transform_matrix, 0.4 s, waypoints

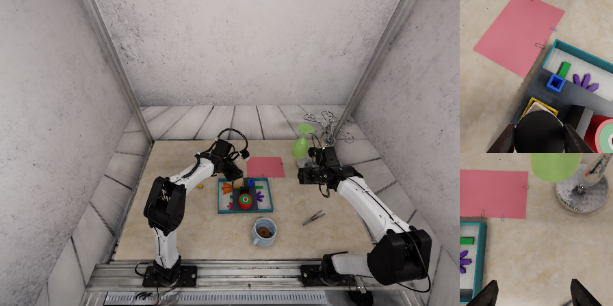R 347 -268 189, 58 2 -82, 3 -100 0, 71. L 404 33 137, 31 -55 -78, -87 -49 0, 43. Camera -144 76 886, 67 0 -74, 0 -100 0
right matrix: 0.817 0.028 0.576 0.347 0.024 -1.000 0.015 -0.268 0.576 0.001 -0.817 0.189; gripper: 0.071
left matrix: 0.380 -0.870 0.313 0.404 -0.677 -0.493 -0.547 0.033 0.630 -0.004 -0.776 0.137; gripper: 0.043

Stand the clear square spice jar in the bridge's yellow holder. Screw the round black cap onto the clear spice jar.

right matrix: 0.828 -0.010 0.560 0.343 -0.014 -1.000 0.003 -0.270 0.560 -0.010 -0.828 0.185; gripper: 0.069
left matrix: 0.386 -0.864 0.324 0.403 -0.676 -0.504 -0.538 0.033 0.628 -0.011 -0.778 0.137; gripper: 0.042
